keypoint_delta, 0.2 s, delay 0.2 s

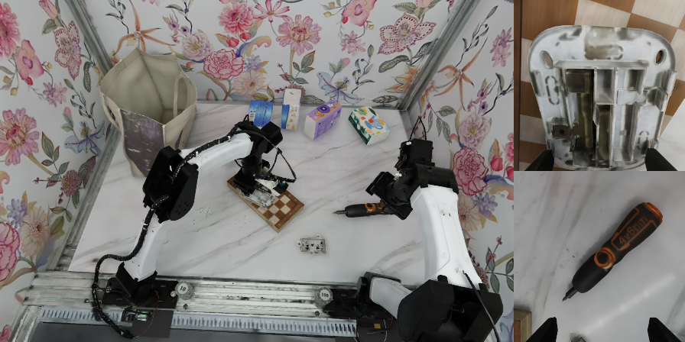R 347 700 375, 8 94 34, 74 17 -64, 68. L -11 805 481, 0 100 1, -50 1 -87, 68. Camera 859, 0 83 55, 100 0 0

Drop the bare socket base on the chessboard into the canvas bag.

R500500500497500503503501497 L500518500497500495502500503
